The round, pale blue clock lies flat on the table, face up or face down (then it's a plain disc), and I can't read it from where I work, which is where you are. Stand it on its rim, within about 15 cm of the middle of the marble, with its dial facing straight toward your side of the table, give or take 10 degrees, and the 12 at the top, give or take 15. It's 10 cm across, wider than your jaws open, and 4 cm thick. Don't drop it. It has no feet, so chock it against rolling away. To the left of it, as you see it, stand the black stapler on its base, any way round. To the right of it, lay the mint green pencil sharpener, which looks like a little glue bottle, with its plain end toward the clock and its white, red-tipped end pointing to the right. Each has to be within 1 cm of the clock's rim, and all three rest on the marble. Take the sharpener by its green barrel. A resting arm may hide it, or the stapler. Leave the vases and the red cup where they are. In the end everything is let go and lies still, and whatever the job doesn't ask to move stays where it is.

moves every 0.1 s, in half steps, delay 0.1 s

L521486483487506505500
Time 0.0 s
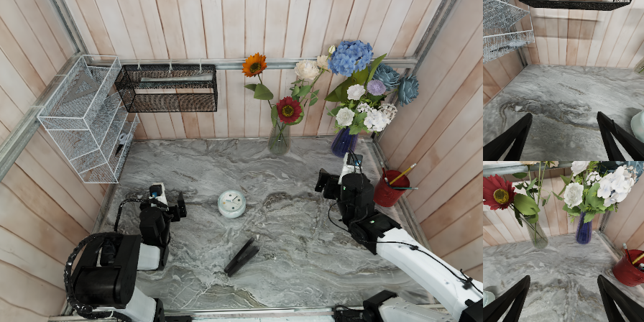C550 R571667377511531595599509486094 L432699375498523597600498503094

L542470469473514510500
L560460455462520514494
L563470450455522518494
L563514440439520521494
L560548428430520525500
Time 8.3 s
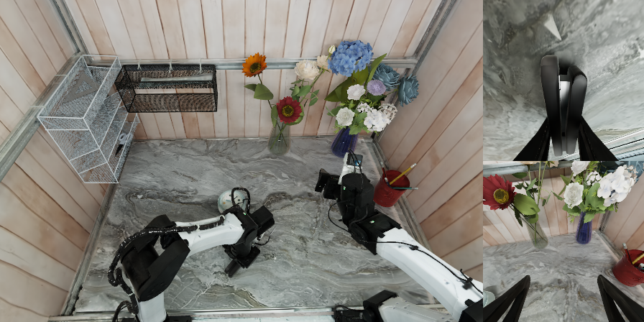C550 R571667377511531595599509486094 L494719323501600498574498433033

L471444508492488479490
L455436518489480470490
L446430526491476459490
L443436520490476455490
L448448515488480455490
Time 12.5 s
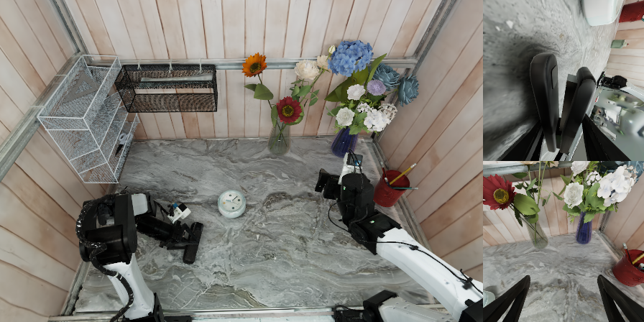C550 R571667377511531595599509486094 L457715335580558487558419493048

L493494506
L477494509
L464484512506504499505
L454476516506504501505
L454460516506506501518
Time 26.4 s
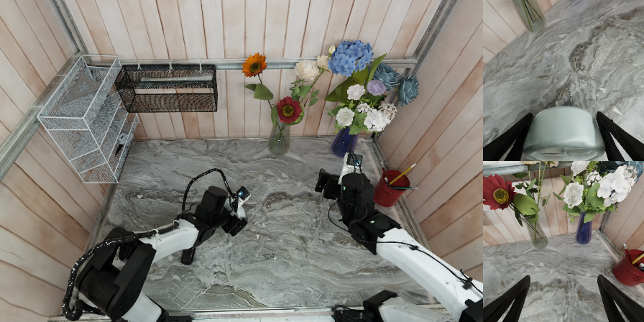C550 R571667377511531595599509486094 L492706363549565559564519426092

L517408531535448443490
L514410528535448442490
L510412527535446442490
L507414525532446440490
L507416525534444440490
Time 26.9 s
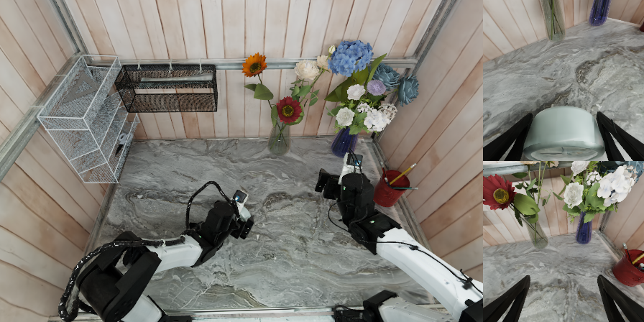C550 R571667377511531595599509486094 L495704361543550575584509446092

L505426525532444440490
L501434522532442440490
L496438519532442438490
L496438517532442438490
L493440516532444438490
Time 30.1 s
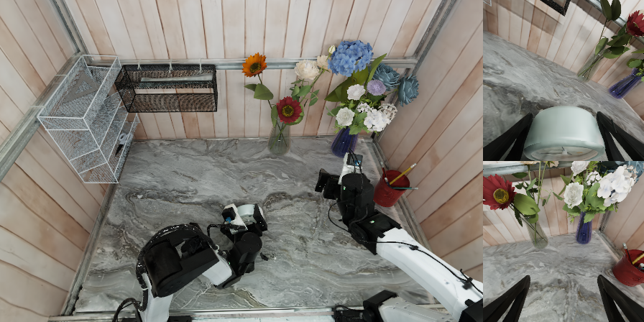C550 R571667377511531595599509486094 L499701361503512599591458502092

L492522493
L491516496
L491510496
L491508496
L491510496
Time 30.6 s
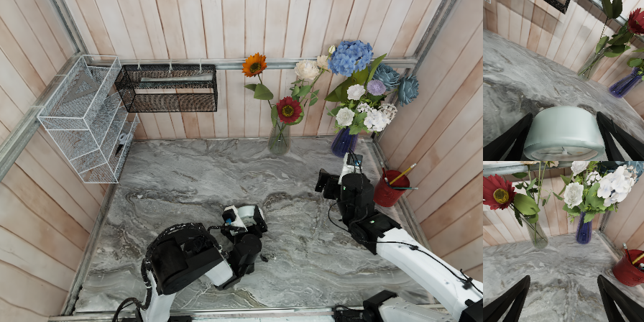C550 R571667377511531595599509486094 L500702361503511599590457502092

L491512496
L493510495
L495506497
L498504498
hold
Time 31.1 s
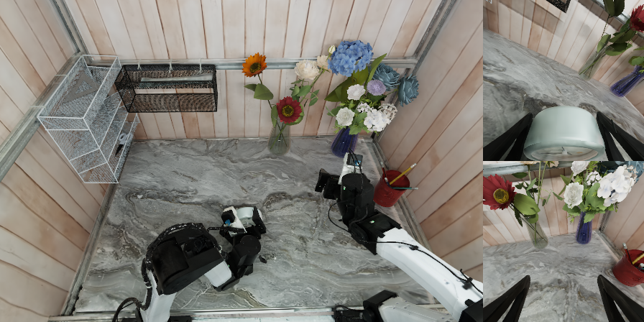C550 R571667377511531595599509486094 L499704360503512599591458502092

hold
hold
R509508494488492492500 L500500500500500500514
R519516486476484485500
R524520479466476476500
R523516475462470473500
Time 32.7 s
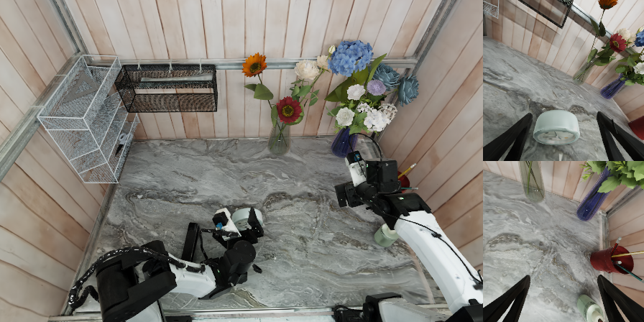C550 R583676368502570571596478519094 L496687349506511599589455499093

R521530465456468475500 L435506453467506526494
R523532462453466473500 L424524459458510531494
R522532459451466474500 L423544463449516539491
R523534456451466474500 L423554465446520542495
R525532454449466474500 L423552465443522541493
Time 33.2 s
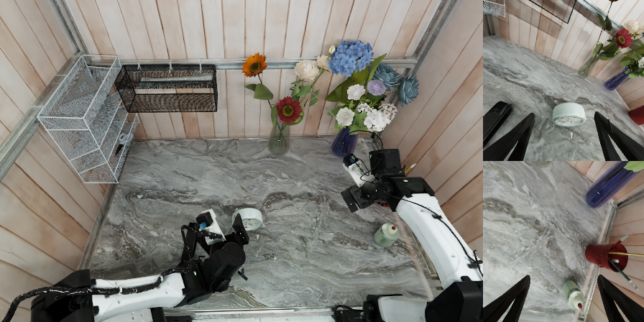C550 R589681365505584554587470539094 L484683342509527596592462502085

R527532453449466474500 L429544464442524537495
R531530453449468472500 L432538461444524534493
R532530450449468472500 L434538459444526534495
R534528450449468470500 L435542454444528532495
R536526449451470470500 L437542454443530530500
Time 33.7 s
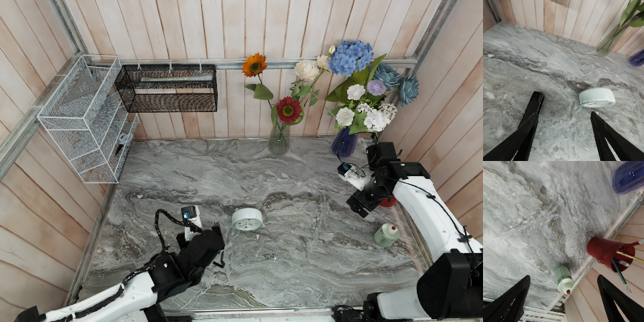C550 R593686360510594532573471562094 L469689337508555583598479504075

R539524451451470470500 L443544453445532528500
R541522450449470470500 L447544452444534526500
R539520453451472470500 L455544452448534523500
R537516453453474473500 L464538456453532520500
R532512456458478476500 L476530462463530516500
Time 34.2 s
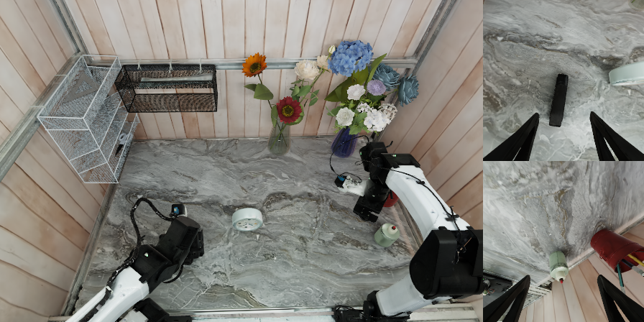C550 R600691355523597511556477579094 L454696332504579561600495500073

R530510457459478478500 L490516471475524509500
R528510459461478478500 L500502480486518503500
R528510459461480480500 L505490487494514499500
R521504465468484484500 L504488491496508499500
R517504466470486486500 L503486493498506498500
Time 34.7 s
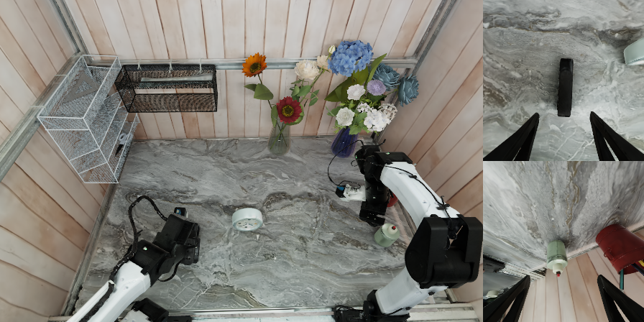C550 R605693352534594499545485588094 L452701328505587549600500491073

R515504466470486486500 L501486496
R517506466468486484500 L502488498
R517508464466484485500 L500492498
R515506464466486487500 L500496498
R511502465471488490500
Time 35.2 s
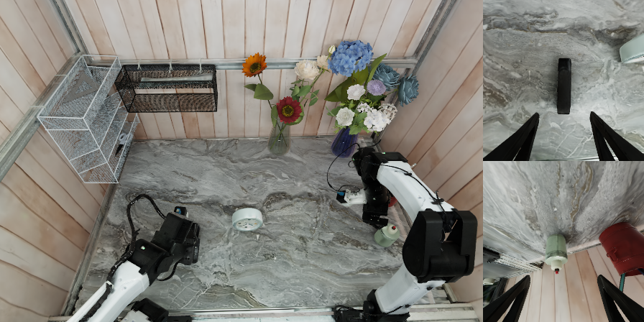C550 R608694350541591493539490592094 L452699327506587548599499488073

R507500466476492493500
R504498469478494494500
R502500469481494496500
R502500469481494496500
R502500469481496496500
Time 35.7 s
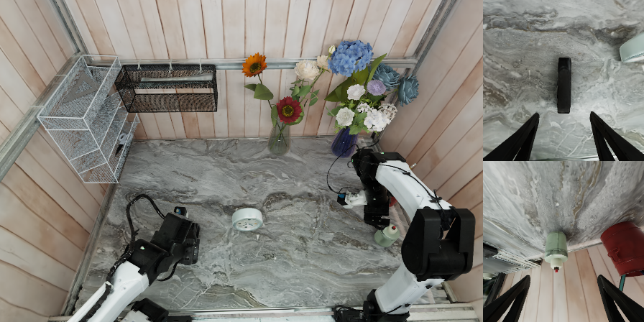C550 R609694350543590491536492593094 L452699327506588548599499488073

R500500471483496497500
R501502477485498497500
R501502484489498498500
R500502490494500499500
R501502496
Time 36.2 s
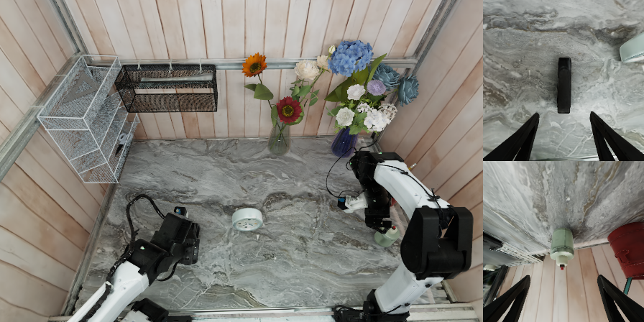C550 R609694346545588485534499594094 L452699327506588548599499488073

hold
hold
hold
R512524498 L502528510
R525548493 L502556518502502500500
R535566491 L501586522
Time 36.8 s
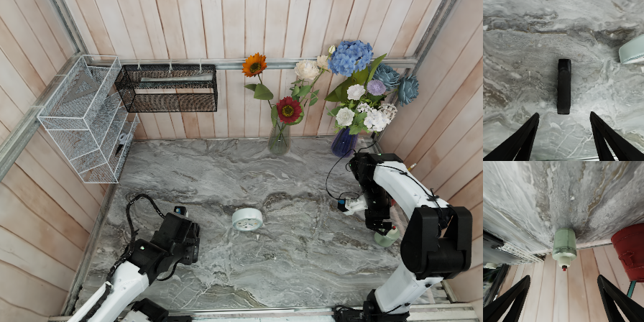C550 R610696344545588483534501594094 L452700328507587549599499488073

R539562502510500500500 L500596518496506501500
R530542516514498499500 L506570517500508500500
R525534523516498499500 L510546518503508497500
R523528524516498499500 L512532518507508496500
R524530515512500499500 L506538511
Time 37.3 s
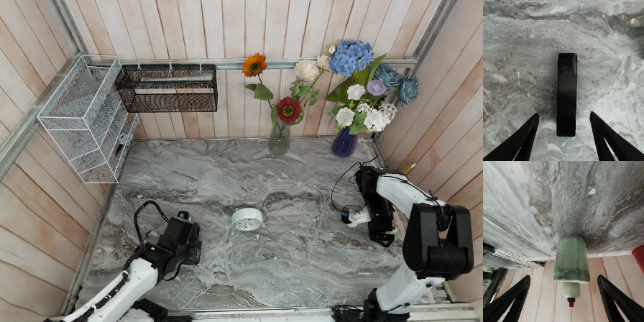C550 R615708340545587480534504594094 L451713331506587548599500488073

R523526513512500499500 L502542502
R518516517510500500500 L502532498
R516514517510500500500 L503524495
R514514516510500498500 L503518493
R513518512508500498500 L500520490
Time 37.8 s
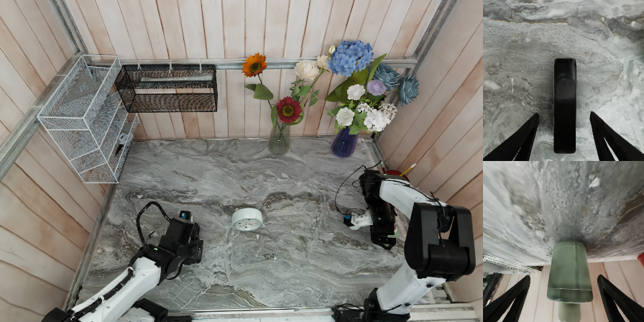C550 R618712340544588482534502594094 L452716334508586550599499486073

R514518509506500499500 L499522486492502502500
R515516511506500499500 L499522484492502502500
R515514511508500498500 L497520486494502501500
R511510512506500499500 L498512490
R509504512506500499500 L501506496
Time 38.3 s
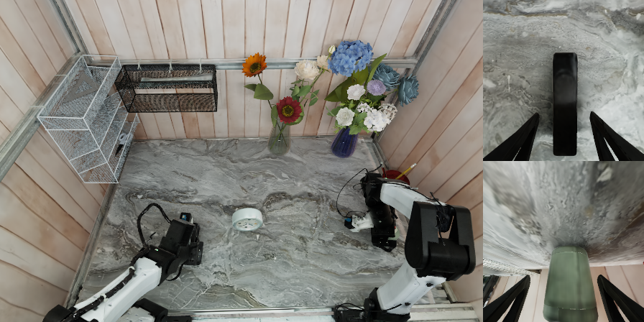C550 R619715340545588483533502594094 L452718332508587548599499486073

R507502513506502499500
R507500513508502498500
R506500511506502499500
R506500511506502499500
R506498509
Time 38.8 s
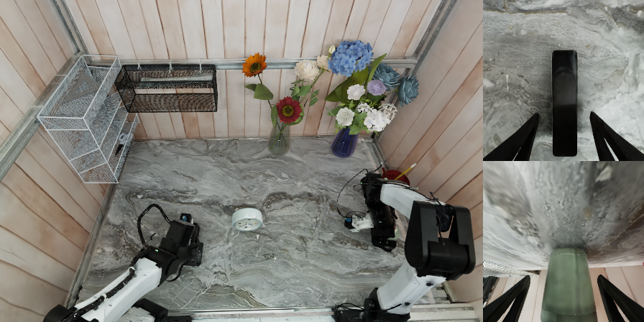C550 R620716340545588483533501594094 L452718332508587548599499486073

R504498507
R501498506
R501498504
R501498504
hold
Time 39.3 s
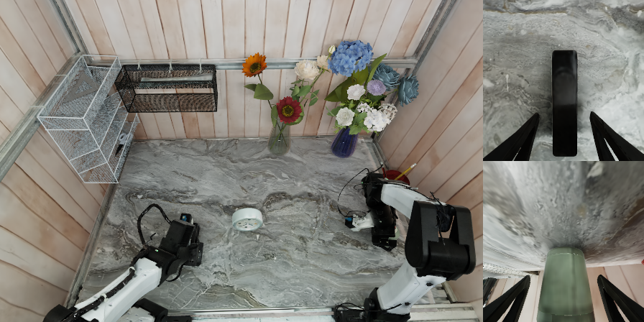C550 R620716341545588484534500594094 L452718332508587548599499486073

hold
hold
hold
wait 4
R500500500500500500460 L498500500500500500460
R500500500500500500460 L498500500500500500460
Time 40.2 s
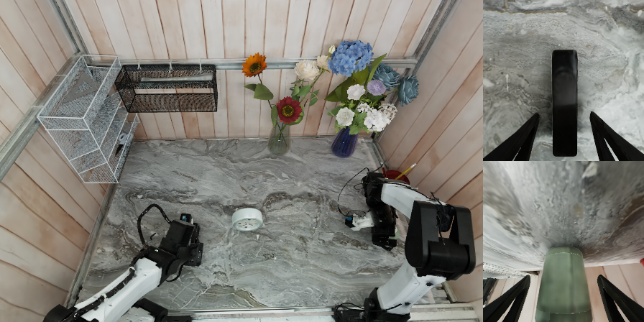C550 R620716341545588485534499594085 L452718332508587548599499486064

R500500500500500500460 L500500500500500500460
R500500498500500500460 L500498500500500500466
R500500500500500500460 L500498500500500500472
R500500498500500500460 L500498500500500500472
L500498500500500500472
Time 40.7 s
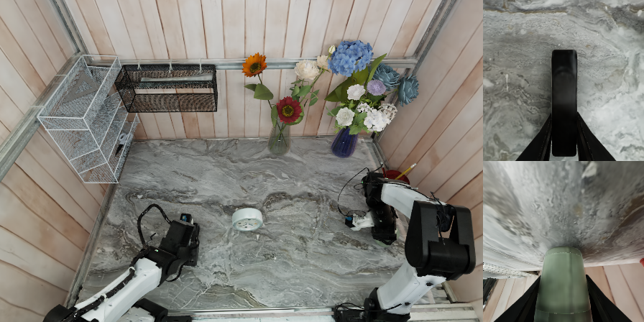C550 R621716341545588485534499594056 L452718332508587548599499486030

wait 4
R490476500501500506490 L504474501
R482450502502498510490 L509450504
R457442507505496522490 L536444515500494500490
R435442510507494533490 L562442534504488499490
R431458504504494536490 L563454538506486499490
R416468501503492542490 L562468542506478499490
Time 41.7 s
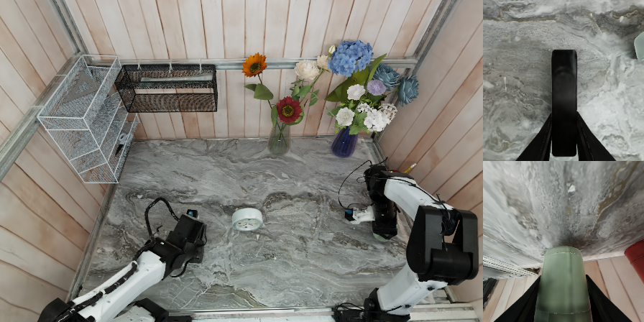C550 R617709344538592488533498594056 L458713332508589545599499484030

R406470502502492549490 L561474544508474498490
R418472501505492542490 L550476543510476500490
R411472505506492546490 L555480546512478498490
R403476506506492548490 L555482548514476497490
R417480505505492542490 L544484544514480497490
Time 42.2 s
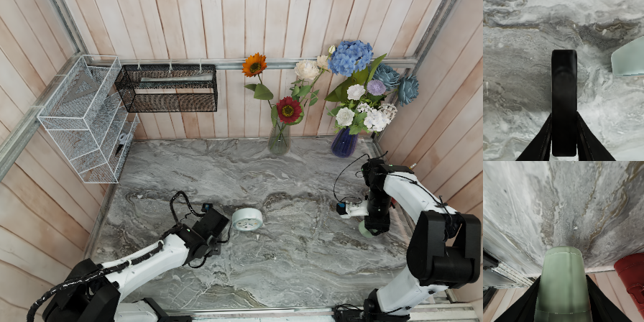C550 R604706346518598491529504596056 L470712336503590543600501492030

R410482509508492545490 L552486542514482497490
R402482511508492549490 L555488546514480497490
R414482510509494541490 L548488543514482497490
R405482514510492547490 L532486534514486497490
R399484517511494551490 L509480525514488497490
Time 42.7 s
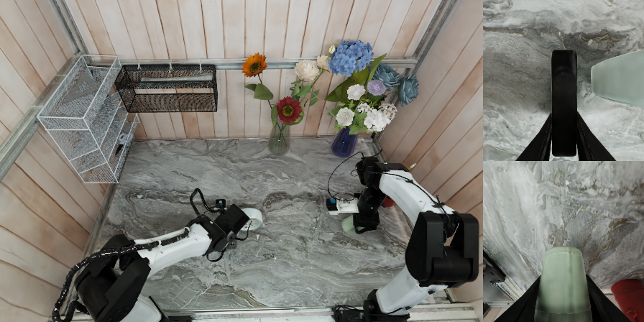C550 R590706347497600493523508597056 L480714340500590544600501498030

R414484516512494545490 L503480524512492499490
R404488520512494548490 L505480522512494499490
R396492520511492553490 L505480522510496500490
R408492518510494547490 L505480522510496500490
R401496515508492549490 L506482519510496500490
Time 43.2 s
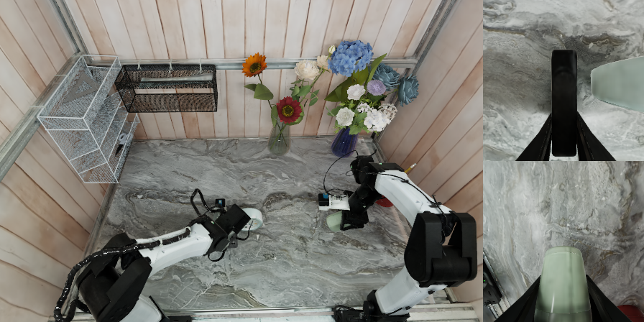C550 R576705350475597497518507598056 L480713341499589546600500501030

R395500514507492554490 L503488514506496501490
R406500512506494548490 L501496506
R401502513505494552490
R395498516506494556490
R407496514504496548490
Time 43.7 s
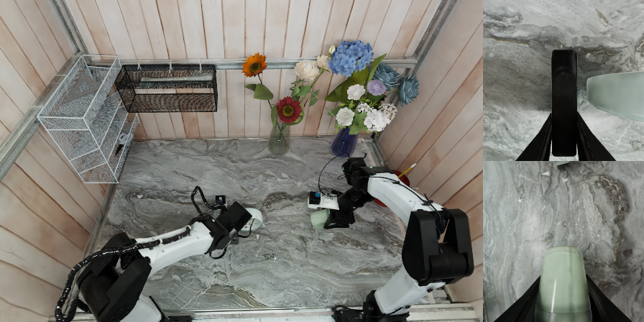C550 R562707353455589500512506599056 L480711344498587549600500503030

R401498515505494552490
R395496518506494558490
R409496513505496552490
R409498513505494552490
R411494515507496552490
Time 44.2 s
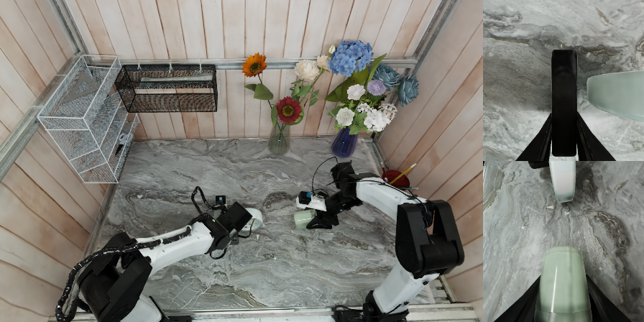C550 R548710355437578499507506600056 L481712344498587549600500503030

R411496515507494552490
R430490509505496542490
R439486511504496540490
R445484510504496538490
R446488505502494536490
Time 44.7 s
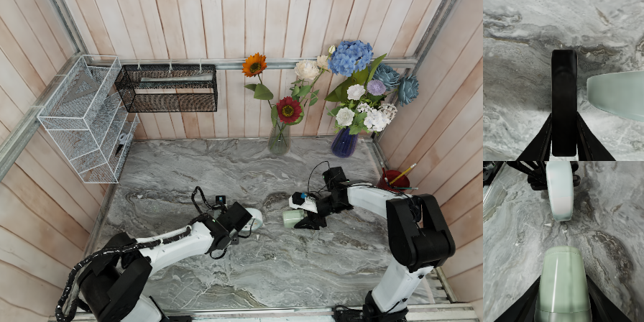C550 R538712357425566501504504600056 L481712344498587549600500503030

R449490501501494533490
R453486500501494533490
R457484499502494530490
R458486497500494531490
R458486497500494529490
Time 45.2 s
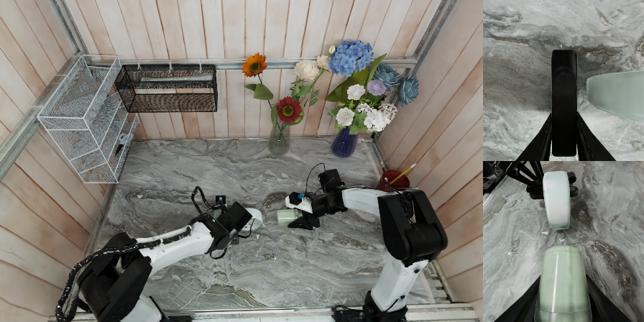C550 R533714359419559501503502600056 L481712344498587549600500503030

R462484494500494527490
R468482495499494525490
R474480491498494521490
R476480491498494519490
R478480490498494519490
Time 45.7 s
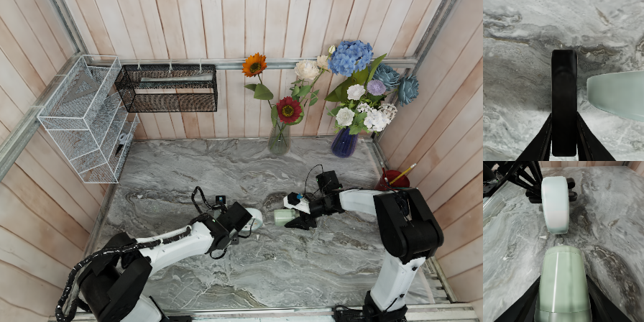C550 R531715359417555502503501600056 L481712344498587549600501503030

R477480489498494519490
R481482490497494517490
R486486491497496513490
R493490495498496509490
R495494497
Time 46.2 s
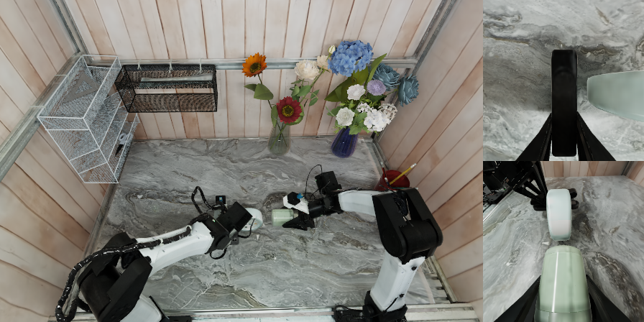C550 R528713358413550500501502600056 L481712344498587549600501503030

hold
hold
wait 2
L504512499500502500490
L508522498
L510528498500504500490
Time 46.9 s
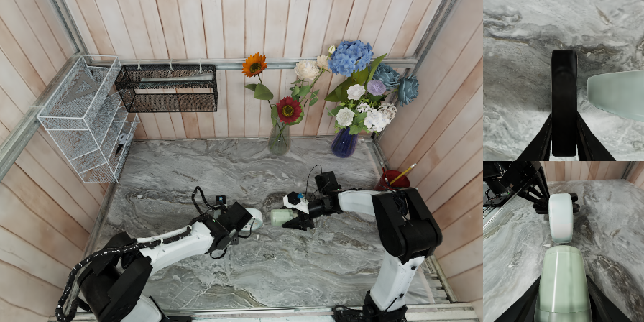C550 R528712358412548499500503600056 L481712344498587549600501503030

L510528498
L505524497
L505524495
L505526495
L505526495
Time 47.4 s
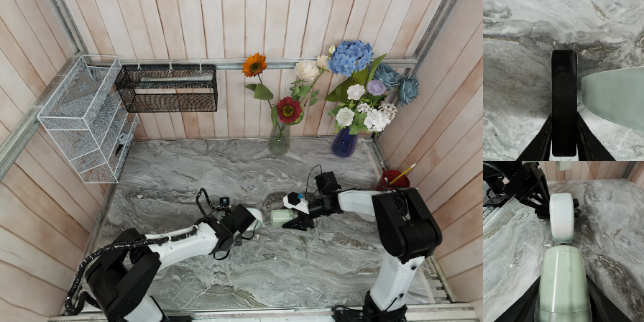C550 R528712357412548498500503600056 L483715344499587549600500501030

L503524495
L501518496
L497514497
L495510497
L493510495
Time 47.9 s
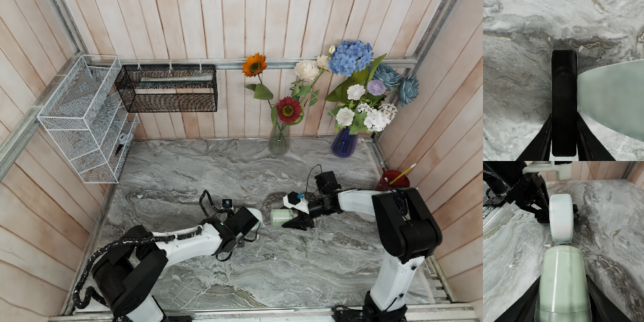C550 R528712358412548498500503600056 L485717344499587548600500501030

L493510495
L493510495
L493508495
L493506497
L496502499
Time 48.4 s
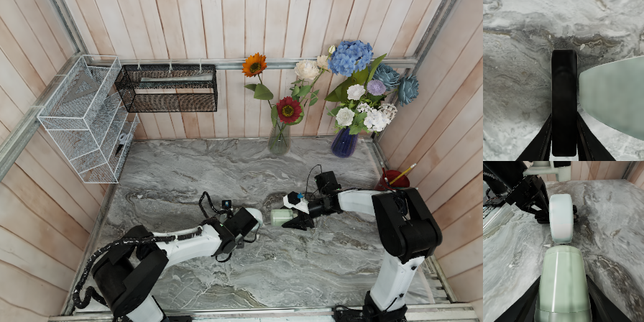C550 R528712358412548498500503600056 L485718343499587548600500501030

hold
hold
L496502499
L496500499
L496500499
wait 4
L498500498500502500522
L498500498500502500522
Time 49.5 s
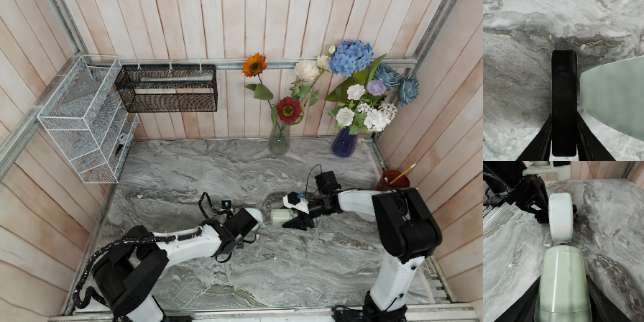C550 R528712358412548499500503600056 L485718343499587549600500501030

L498500498500502500520
hold
L502460500500502498507
L500424498500502498507
L504402471500502498513
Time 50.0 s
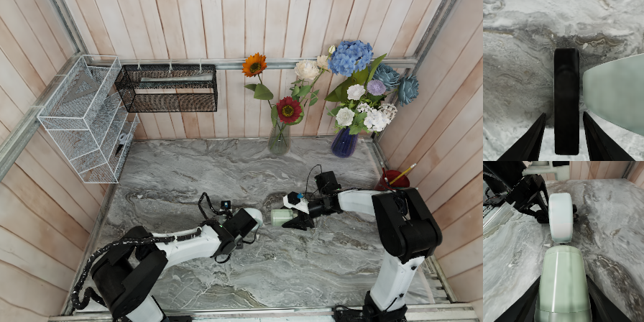C550 R528712358412548499500503600056 L483717343498587549600501501055

L510398443500502498510
L509426416496500501515
L502450405493498506510
L497466421493492506506
L509476428503494503508
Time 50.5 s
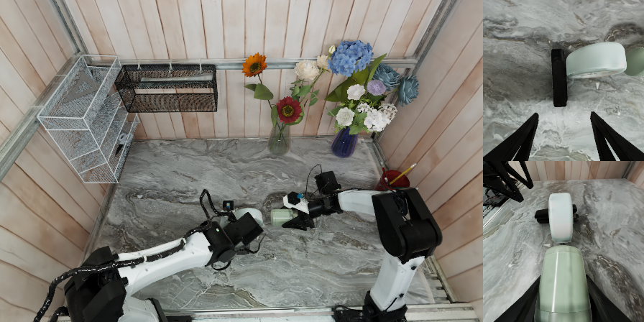C550 R528712358412548499500503600056 L487701332503586550600499496075

L525482433513496501507
L543498442526502499508
L552514454536504496505
L534520478530498498500
L538530488530498498500
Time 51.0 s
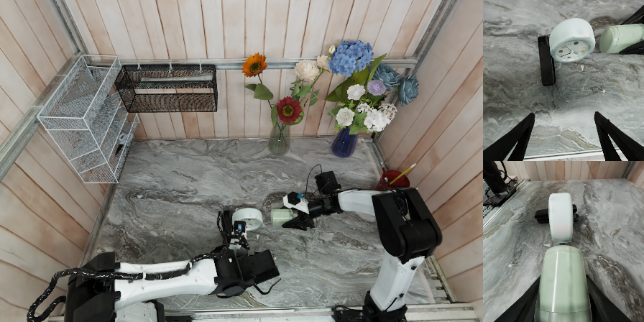C550 R528712358412548499500503600056 L495700318506580559599500489086

L544528495532500495500
L549530492532502495500
L536522494523502495500
L531516500521500493508
L526514499519500494508
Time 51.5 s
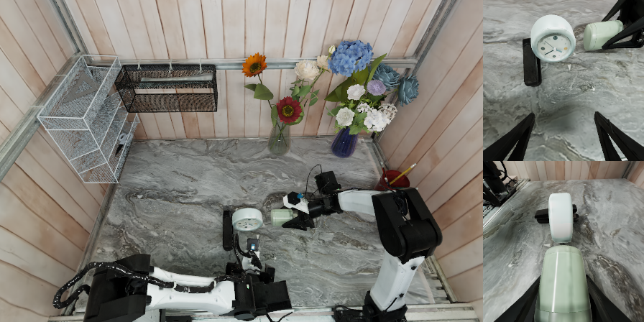C550 R528712358412548499500503600056 L503705315511569571599501485088

L526518497518502498505
L523520493516502501500
L518516496514500499500
L514516497512500499500
L512516498511500502500
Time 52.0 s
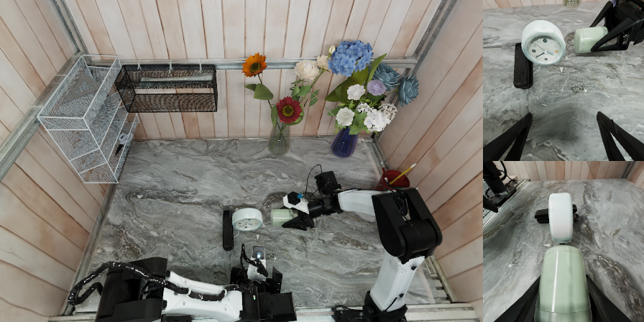C550 R528712358412548499500503600056 L508707314514562577598500482093

L512518498511500502500
L512518498511500502500
L508512498507500503500
L502508500
L498508500
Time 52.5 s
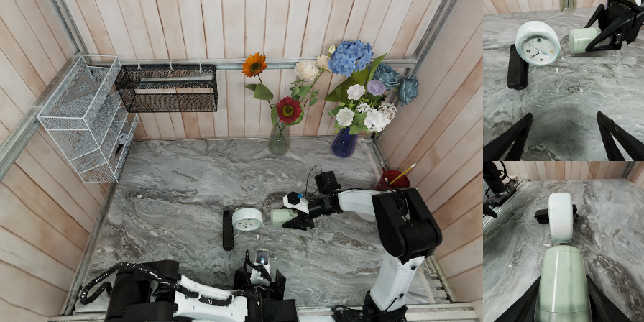C550 R528712358412548499500503600056 L510709313516558580598500481093

L498508500
L498508500
L498508500
L498508500
L498506500
hold
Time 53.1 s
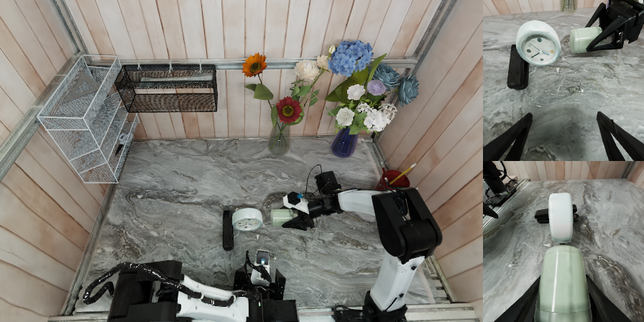C550 R528712358412548499500503600056 L510710314515558580598501481093

hold
hold
R490510500
R480518502500496500490
R478522501
R478524503
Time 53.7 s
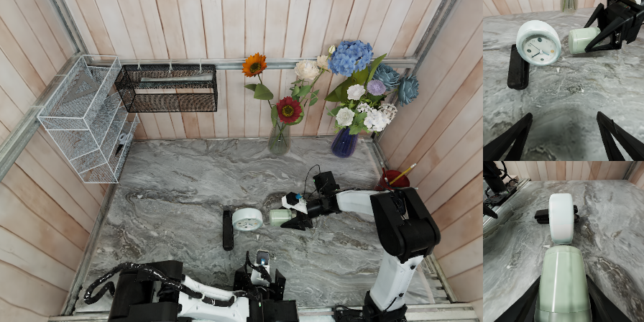C550 R526713358412548497498502600056 L510710314514558580598501482093

R483518506500498500490
R485516507
R487516505
R487516505
R487516505
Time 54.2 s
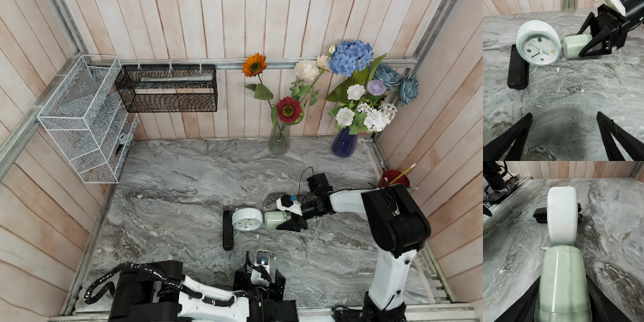C550 R523716358412548495496502600056 L510710314514558580598501482093

R488518502
R493514504
R497510503
R500510500
R502510500
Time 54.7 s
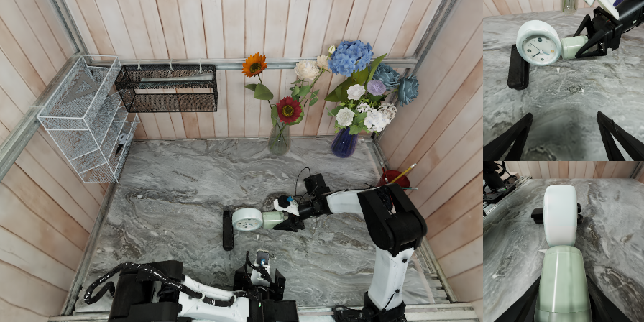C550 R521717358412547495496501600056 L510710314514558580598501482093

R502510498
R502510498
R501508496
R501506496
R503504495
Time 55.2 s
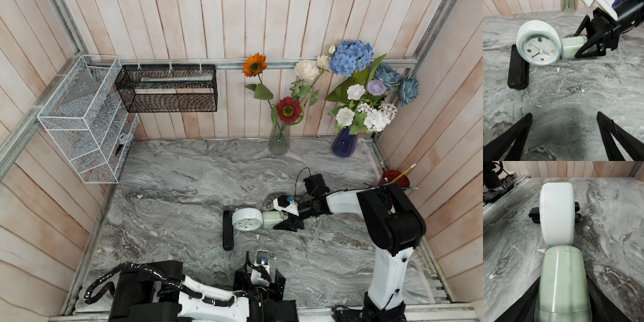C550 R521718359412548496497502600056 L510710314514558580598502482093

R501504496
R501504496
R501504496
R501504496
R501502496
R501504496
R501504496
R501502496
R501502496
R501502496
R501502496498500498522
